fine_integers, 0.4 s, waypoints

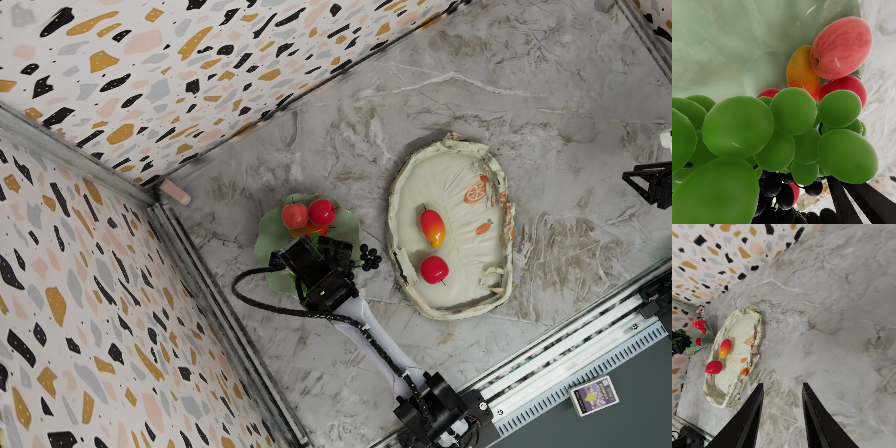R 261 -260 172, 68 34 -64, -4 -86 -50, 38. L 416 342 113, 25 -21 -94, 69 -64 33, 76. Camera 335 385 1430, 11 -7 -99, -50 -86 0
26080,-25969,17234,-24703,3153,-9638,3797,41598,34242,11310,25955,11357,2147,7634

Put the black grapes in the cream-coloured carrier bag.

26074,-25956,17244,-24707,3143,-9622,3810,39939,19072,12647,27753,4320,909,7201
